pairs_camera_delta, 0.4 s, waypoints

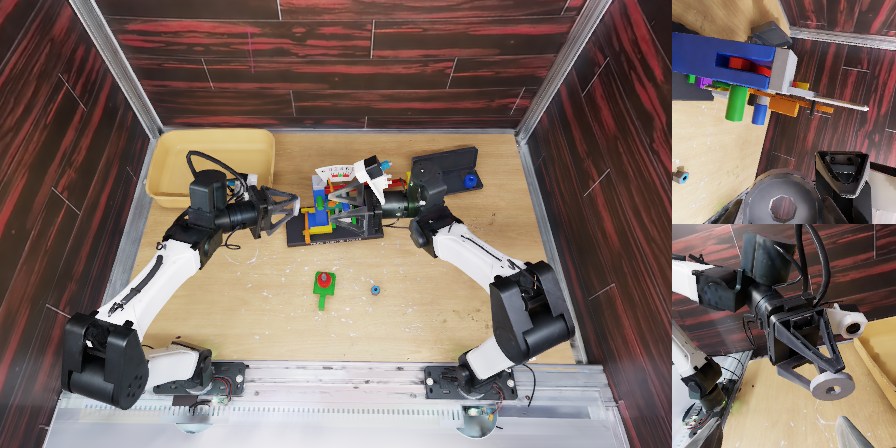R -1 -33 814, -100 5 -1, -4 -72 70, 63. L -99 -40 874, 84 -20 50, 24 -68 -69, 43. Camera 981, -1 -49 -87

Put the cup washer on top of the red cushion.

R: rotation rx=+0.0 ry=+0.0 rz=+0.0 | L: position x=+18 y=+5 z=-43 rotation rx=+2.1 ry=+8.2 rz=-7.1 grip=-43
